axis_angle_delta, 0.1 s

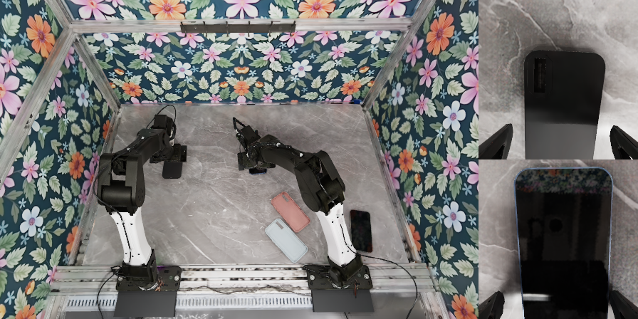R 426 -53 15, 32 1 -95, 7 -100 2, 95. L 444 283 32, 27 1 -96, 3 -100 0, 94. Camera -121 10 970, 51 0 -86, -1 -100 -1

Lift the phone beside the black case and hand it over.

right position: 0.4 -0.3 -0.8; rotation: 0.96 0.14 0.26 0.3; gripper: 9.5
left position: -0.1 -0.8 4.3; rotation: -0.68 -0.69 0.25 5.8; gripper: 9.5
